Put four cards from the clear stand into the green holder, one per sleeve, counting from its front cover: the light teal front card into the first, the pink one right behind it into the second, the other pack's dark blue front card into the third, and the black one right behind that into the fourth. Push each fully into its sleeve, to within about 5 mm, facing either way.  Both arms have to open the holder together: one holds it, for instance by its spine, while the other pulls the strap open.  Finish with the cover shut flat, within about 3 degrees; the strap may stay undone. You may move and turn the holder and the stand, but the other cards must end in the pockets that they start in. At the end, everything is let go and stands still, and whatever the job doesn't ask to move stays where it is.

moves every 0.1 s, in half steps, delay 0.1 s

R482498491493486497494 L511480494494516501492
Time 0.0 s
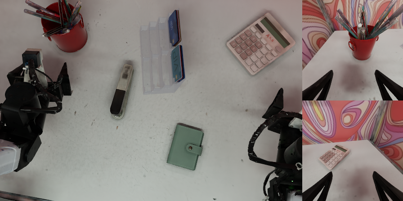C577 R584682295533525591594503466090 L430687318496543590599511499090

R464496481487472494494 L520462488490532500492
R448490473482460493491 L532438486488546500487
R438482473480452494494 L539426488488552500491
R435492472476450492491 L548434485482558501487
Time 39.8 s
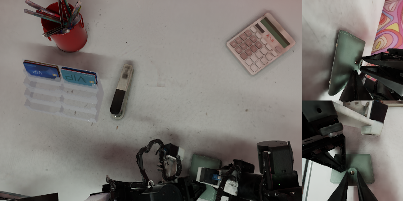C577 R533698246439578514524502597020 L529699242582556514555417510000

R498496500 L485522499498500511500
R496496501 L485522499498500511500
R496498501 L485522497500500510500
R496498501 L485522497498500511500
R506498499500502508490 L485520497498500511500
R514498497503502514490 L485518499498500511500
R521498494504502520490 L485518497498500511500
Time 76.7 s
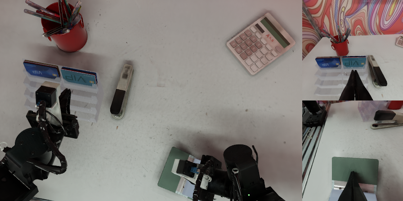C577 R512701250422559520532509594000 L450672296517536592598503480000

R486494543516512501500
R486494543516512501500
R484496542516510499500
R486496541516510499500
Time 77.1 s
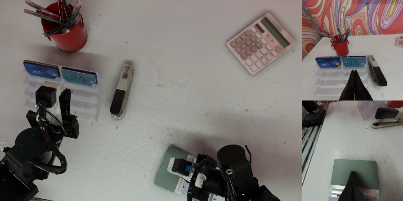C577 R510703251422559521532509594000 L450672296517536592598503480000

R488492543516510501500
R492488542516512501500
R493490540514510499500
R497490537514510499500
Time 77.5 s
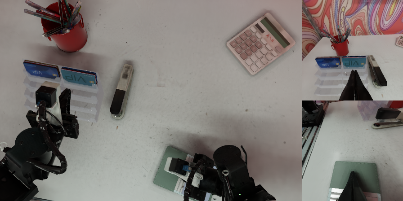C577 R508703252422559522532508594000 L450672296517536592598503480000

R499490537514510499500
R499490537514510497500
R499490537514510497500
R498490533512510498500
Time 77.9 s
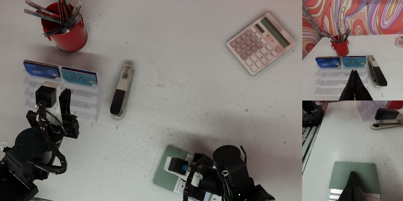C577 R508703253423559524534506594000 L450672296517536592598503480000

R499490527510508500500
R497492517506504501500
R497494507
R496496503
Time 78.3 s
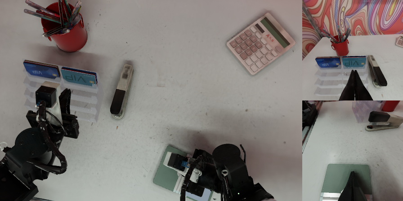C577 R508703256424558529537502593000 L450672296517536592598503480000

R498496498
R497498496
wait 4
R518478490 L503518516
R535456483 L506536531504498499500
R555446469 L510546541
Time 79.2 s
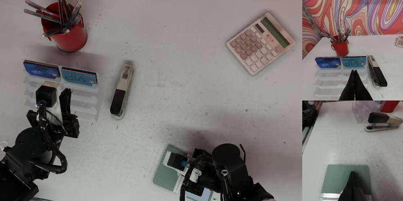C577 R509699257424557530538502593000 L450673297516536592598503481000

R571456456 L512546540507502497500
R563492445489492496500 L512512532513504491500
R568516428482490491514 L514486532518504488500
R570522421480490492506 L513484526517504491500
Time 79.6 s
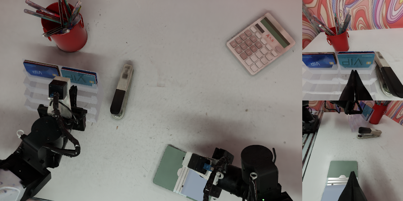C577 R519689256424554535540497592002 L450683302515538591598504482000

R570516421482492493500 L510494522511504496500
R568516420482490489508 L508496519507504497500
R562524419479488488514 L507490517506504497500
R557522424477490486508 L507486515506504497500
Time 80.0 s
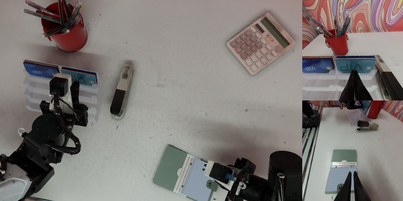C577 R530689251427558536542497591012 L451684304516536592598503482000

R535512440484488491500 L509488513506504499500
R524506446486488492522 L509490515
R521508451486490492522 L509490515
R522506457486494492512 L507488515
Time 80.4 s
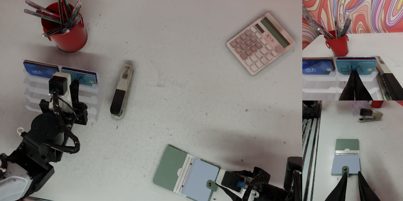C577 R537690246431565532541499591031 L451684305516535592598503482000

R519506462488494492500 L507486515
R518506466488496492500 L507488513
R518508468488498490500 L506490511
R519508470488498490500 L506492511
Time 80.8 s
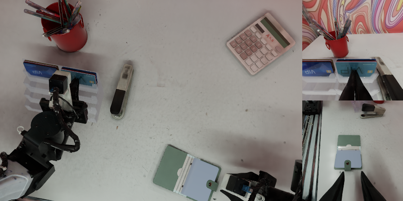C577 R541690243433568529540500592037 L451683306516535592598503482000

R519508470488498490500 L507492513
R519510472488498492500 L506492511
R511510473489498494500 L505494505
R505508475489498496500 L503494504
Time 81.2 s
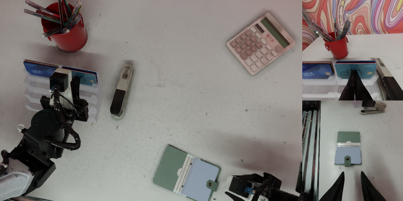C577 R543690242436571529540499592037 L451683307516534593598503482000

R501508475489498498500 L503496504
R502506477492498500500 L503496504
R500506480492498500500 L503496504
R500506480492498500500
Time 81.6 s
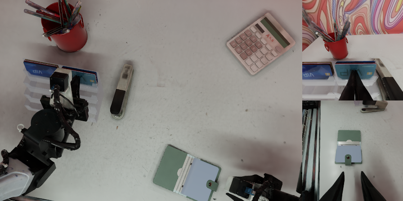C577 R544690242436572528540500592037 L452682307517534593598503481000

R501504482492500500500
R502504487
R500502492
R499502496
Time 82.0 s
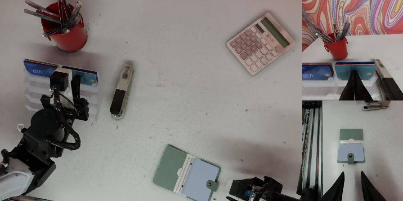C577 R544691240436573526540502592037 L452682308517533593598503481000

hold
hold
hold
R493502503493500485500 L498500492
R487504505488500470500 L497498484
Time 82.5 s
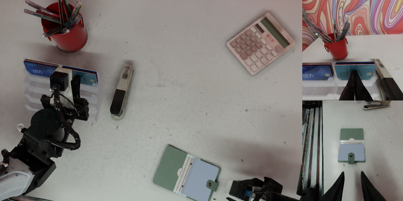C577 R544691239437574525540503592037 L452682308517533593598503481000

R482502510484502458500 L495492476
R489502518483510452500 L494486469498500500500
R496506521482516448500 L491478463492498502500
R500510520479520445500 L488480460487498505500
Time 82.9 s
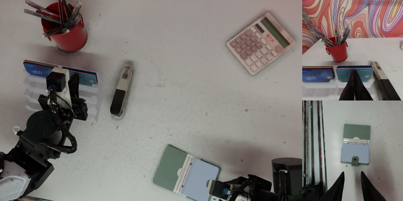C577 R539690239451586516533502594037 L452677307519529594598501480000

R501512518479520445500 L486480460483496507500
R503510516482520448500 L487484466481496508500
R507508513488518460500 L490498471482496510500
R506510511490516461495 L488518478482496510500
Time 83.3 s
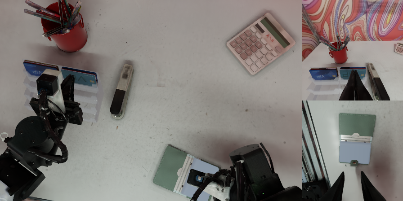C577 R536691241474596506535503594037 L452667303520529594598500480000

R502510510488512461495 L488532482482496510500
R496516509489510465500 L489530486485496507500
R498518509493508473500 L492516489491496504500
R503518506497508482500 L495508493494496501500
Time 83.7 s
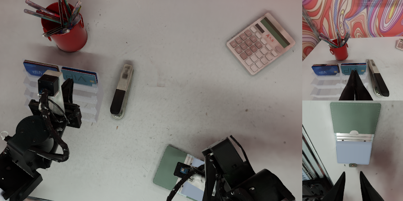C577 R534694242493600500538502592033 L451670301518535592598503480000

R503516506500506488500 L495504493
R499516506501506494500 L497502494
R495518507 L497500496
R494520509
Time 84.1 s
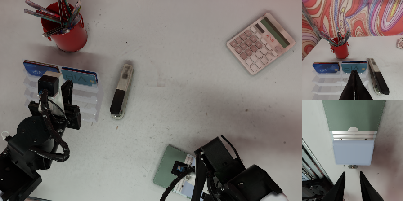C577 R535695242497600499540502592033 L451670300517537591598502481000

R495518507
R496514503
R500512500
R500512498
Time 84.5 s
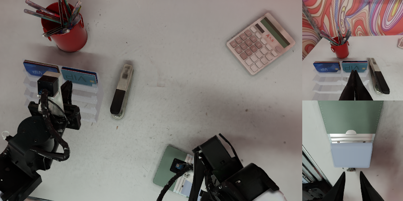C577 R534696243497600500541501591033 L450671300516537591598502482000

R502512498
R502512498
R504510497
R504508497
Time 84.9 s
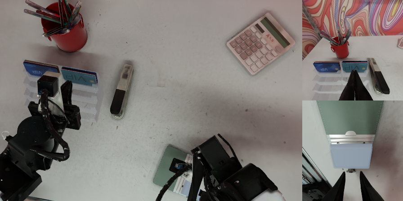C577 R534697243497600500541501591033 L450671300516537591598502482000

R502504498
hold
hold
hold
